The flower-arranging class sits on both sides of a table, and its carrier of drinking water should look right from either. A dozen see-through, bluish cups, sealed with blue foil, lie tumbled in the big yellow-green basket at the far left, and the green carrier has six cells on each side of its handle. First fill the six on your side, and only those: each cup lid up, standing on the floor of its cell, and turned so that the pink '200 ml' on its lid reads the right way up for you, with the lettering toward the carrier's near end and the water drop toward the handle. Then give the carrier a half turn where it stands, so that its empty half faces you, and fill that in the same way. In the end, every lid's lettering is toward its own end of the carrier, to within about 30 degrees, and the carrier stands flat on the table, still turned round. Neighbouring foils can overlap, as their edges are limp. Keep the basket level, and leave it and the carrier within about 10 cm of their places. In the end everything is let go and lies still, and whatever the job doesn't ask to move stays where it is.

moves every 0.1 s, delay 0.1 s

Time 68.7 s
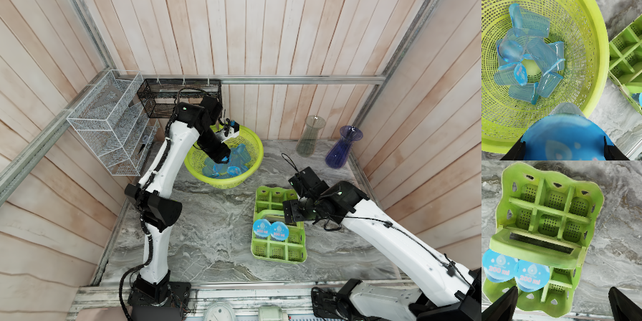C551 R549657322497594533599499510090 L481637366525595518567496426055

L513457477515485496490
L513464477515485496490
L511474477513485497490
L512482481514486496490
L513487485515487495490
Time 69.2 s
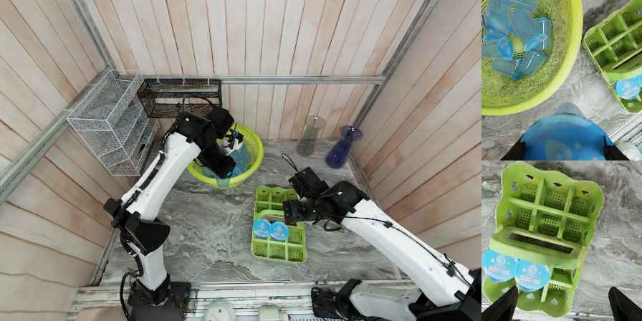C551 R549657322497594533599499510090 L484633347518597519576499435055

L513491486515487495490
L515494489516488494490
L516498491516489493490
L516502492515490492490
L516493504516491491490
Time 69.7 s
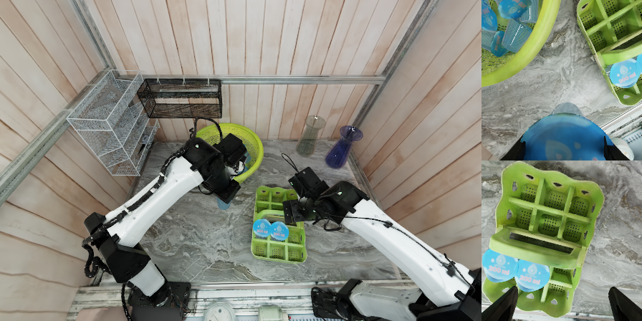C551 R549657322497594533599499510090 L485642331509598518580504440055

L517494506516492490490
L517498505516493490490
L516507497515493491490
L517498503514494490490
L519498505515494489490
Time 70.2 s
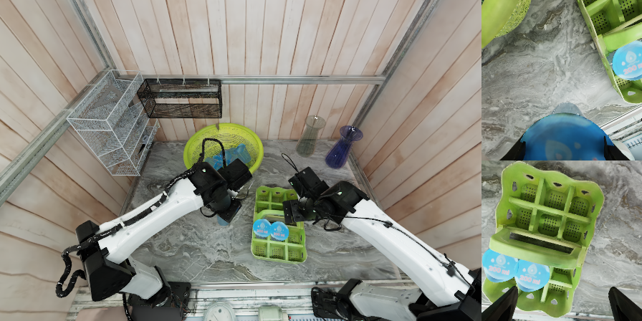C551 R549657322497594533599499510090 L485652321505598519582507443055

L519502506515494488490
L517510499515494489490
L518502504514495488490
L520501507514494487490
L521504507515494486490
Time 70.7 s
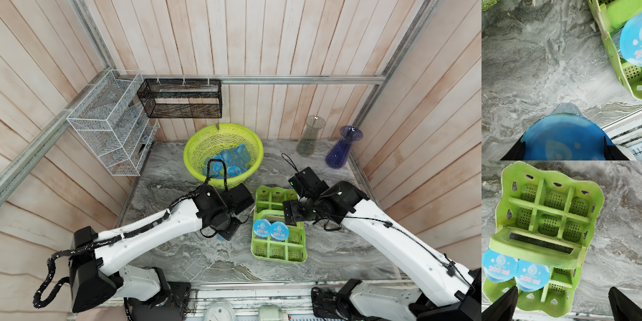C551 R549657322497594533599499510090 L484662313503598520583509445055

L519511501514495487490
L520503505513495487490
L522499510513495486490
L523497513514495485490
L521500511513496486490
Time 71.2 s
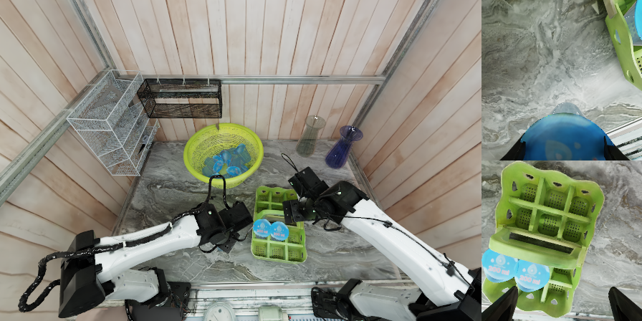C551 R549657322497594533599499510090 L483673307503597522584510447055

L521498511512496487490
L524492515512496487490
L525489517512496487490
L524489517512497487490
L522491517511497488490
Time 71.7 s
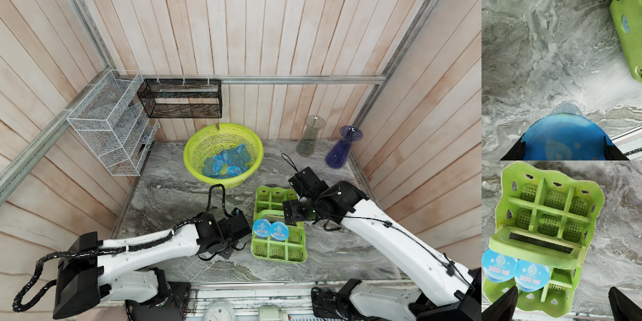C551 R549657322497594533599499510090 L483679304503597524585509449055

L522491516511497488490
L523489517511497488490
L524488518511498488490
L524488518511498488490
L523487518511498488490
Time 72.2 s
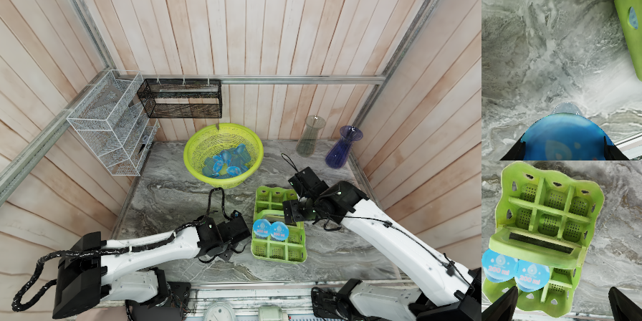C551 R549657322497594533599499510090 L482682304504597524586509449055

L523485518511498489490
L523483518511498489490
L523482518511498489490
L523482518510498489490
L523482518510498489490
